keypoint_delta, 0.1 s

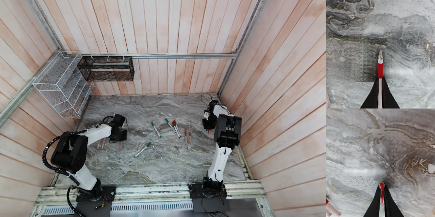R 322 876 516, 0 100 -1, 100 0 3, 9. L -284 875 440, -1 97 24, 100 1 3, 8. Camera 889, 0 78 63, 100 0 0

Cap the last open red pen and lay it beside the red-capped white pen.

R499486495511501508493501507 L499488495494497508510497509
